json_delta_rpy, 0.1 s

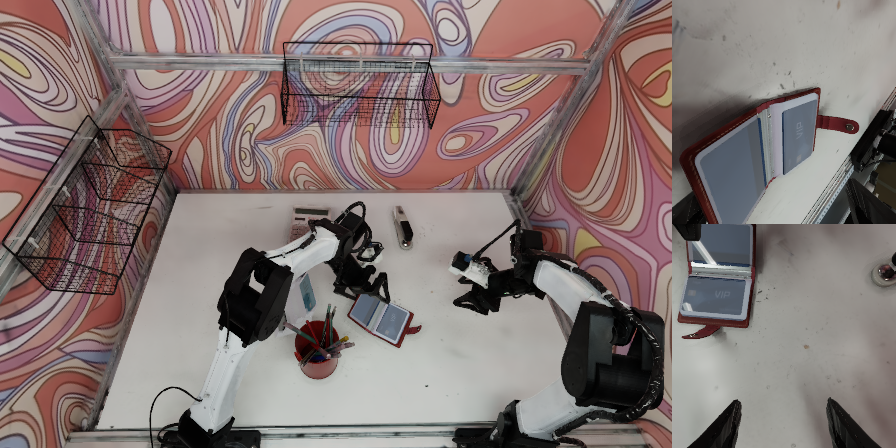R 317 -261 98, 25 55 -80, 91 -41 0, 60. L 321 -45 61, -28 -56 -78, -38 -68 62, 93. Camera -115 59 891, 63 -2 -77, -1 -100 1

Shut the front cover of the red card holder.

{"left": {"position": {"x": -6.0, "y": -10.5, "z": -0.5}, "rotation": {"roll": 0.0, "pitch": 0.1, "yaw": -0.2}}}
